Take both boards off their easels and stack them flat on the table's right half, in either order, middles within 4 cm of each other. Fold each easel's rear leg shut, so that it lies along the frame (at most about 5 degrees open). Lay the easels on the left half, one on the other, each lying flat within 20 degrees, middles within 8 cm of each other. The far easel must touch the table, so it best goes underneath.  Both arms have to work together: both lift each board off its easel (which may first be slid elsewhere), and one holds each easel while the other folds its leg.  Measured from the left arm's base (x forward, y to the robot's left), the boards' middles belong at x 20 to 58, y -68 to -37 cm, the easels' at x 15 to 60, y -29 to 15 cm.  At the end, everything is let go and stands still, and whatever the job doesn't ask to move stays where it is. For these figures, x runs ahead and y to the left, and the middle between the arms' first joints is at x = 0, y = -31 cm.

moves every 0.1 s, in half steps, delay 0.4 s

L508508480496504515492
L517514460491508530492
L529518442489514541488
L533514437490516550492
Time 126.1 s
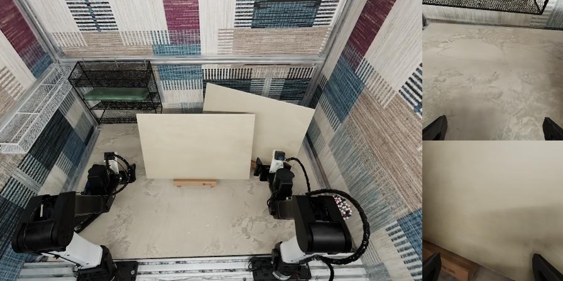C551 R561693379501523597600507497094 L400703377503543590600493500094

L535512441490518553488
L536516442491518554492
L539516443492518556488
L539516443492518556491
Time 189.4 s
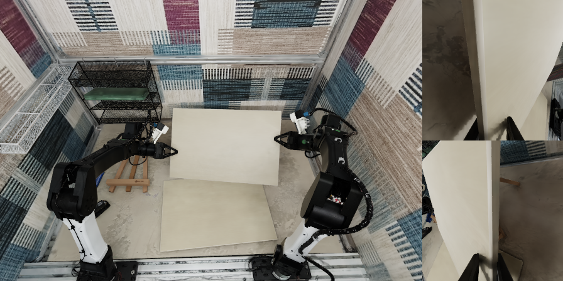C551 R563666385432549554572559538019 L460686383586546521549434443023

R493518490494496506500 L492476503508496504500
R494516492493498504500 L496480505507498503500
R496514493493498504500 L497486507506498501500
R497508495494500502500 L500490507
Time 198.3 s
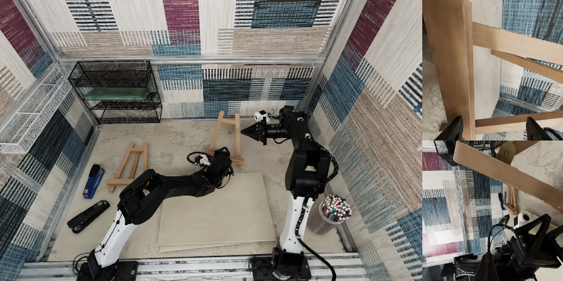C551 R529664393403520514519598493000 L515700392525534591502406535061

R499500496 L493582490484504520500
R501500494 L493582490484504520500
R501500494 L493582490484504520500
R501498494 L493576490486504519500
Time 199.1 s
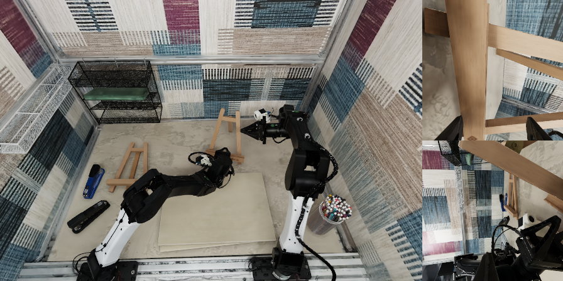C551 R529664394403519515519598496000 L514707392523538589506408538061

R501492497 L499492498
R501492497 L499492498
R502496499 L499492498
L499492498
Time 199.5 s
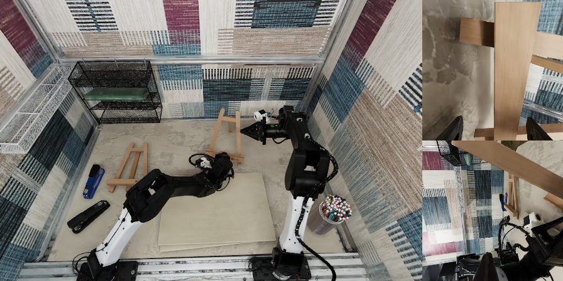C551 R529664394403519514519598494000 L514712392523542588510409541061

L500490500
L501488502
L501486502
L503486501
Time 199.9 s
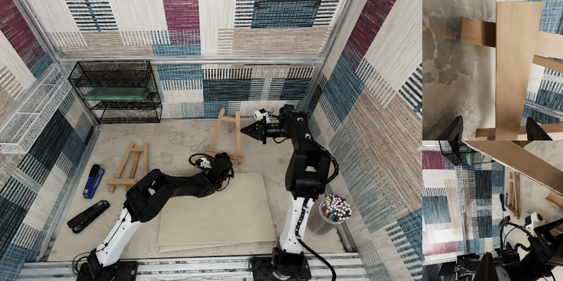C551 R529663393403519515519598496000 L514712391523542588511409541061

L503476508
L503464515502496499500
L506472523
L508482531
L505490526
L500508514
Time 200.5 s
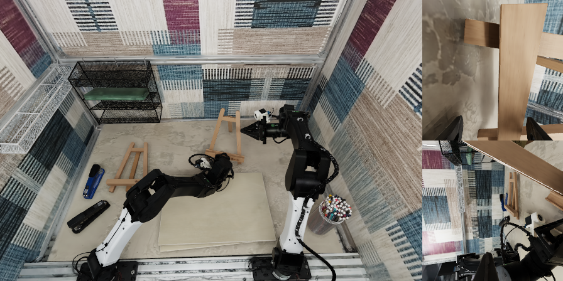C551 R529663393403519515519598496000 L514712391523543587512410541061

L499522506
L501524502
L501524502
L501524502
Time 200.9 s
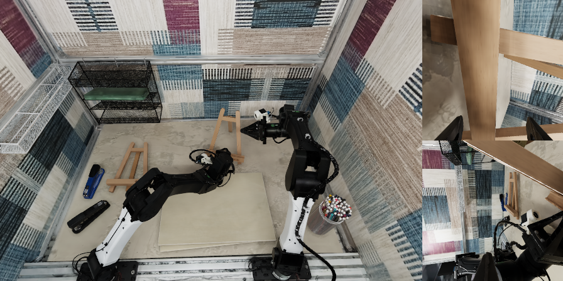C551 R529663393403519515519598496000 L515707395523540589508408539061

L501522502498500504460
L501520502498500504460
L500518500498500504460
L501502502500500500478
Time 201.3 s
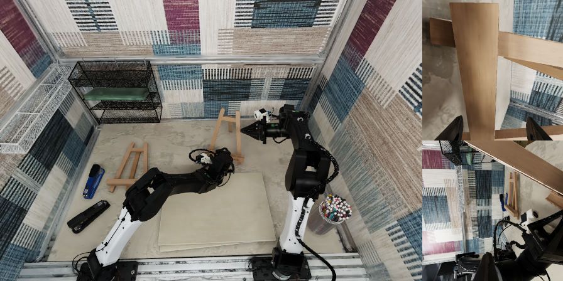C551 R529662393403519515519598496000 L514707395522540589509409539061

L501498502502500499479
L501500502502500499479
hold
L500480500
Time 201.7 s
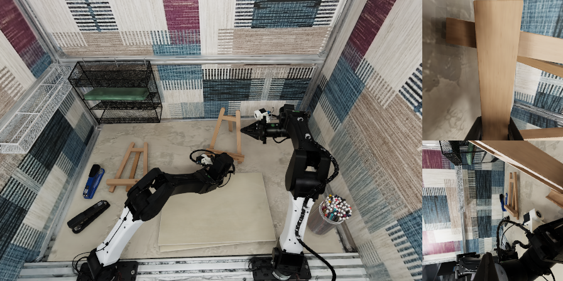C551 R529663393403519515519598496000 L515710395522542588510409541023

L500458500
L487434499502506499490
L473408496502512499490
L469404497501512497490
L452404486503522493490
L441406477505530489490
L451414473507530486490
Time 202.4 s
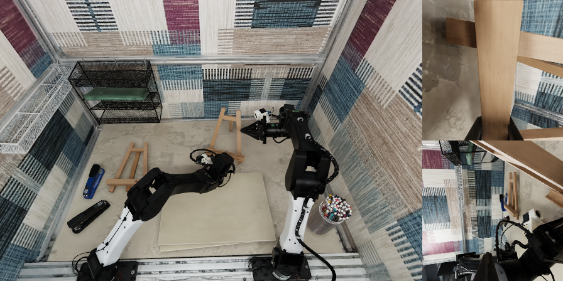C551 R529663393403520515519598496000 L514709395523544587513410542023

L459416467512536482490
L466422456516542477490
L479422458516538477490
L484422448518542476490
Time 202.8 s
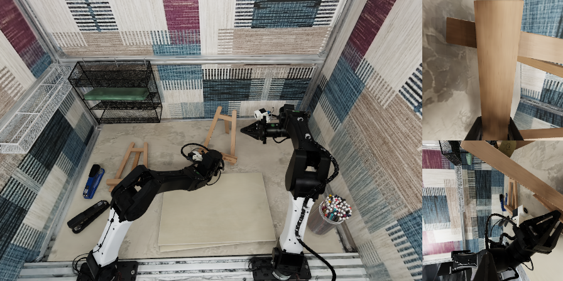C551 R529663393403520515519598496000 L502706392529550582520413546023

L486424442521546477490
L488424446521540477490
L484416443523540477490
L485414438526544478490
